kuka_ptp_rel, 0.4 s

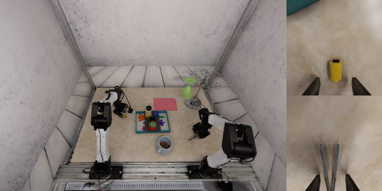R joints -6 90 47 -48 0 55, 235 -331 21, -1 0 -100, -87 -49 1, 40. L joints -4 129 102 -65 12 107, 416 245 28, -6 -19 -98, -94 35 -1, 46. Camera -144 76 886, 67 0 -74, 0 -100 0

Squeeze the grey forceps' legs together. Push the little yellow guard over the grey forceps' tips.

R: PTP_REL {A1 0.00, A2 0.60, A3 -0.52, A4 1.15, A5 0.00, A6 0.01}
R: GRIP(40.2)
L: PTP_REL {A1 -0.07, A2 0.24, A3 -0.59, A4 0.87, A5 0.01, A6 -0.08}
L: GRIP(45.4)
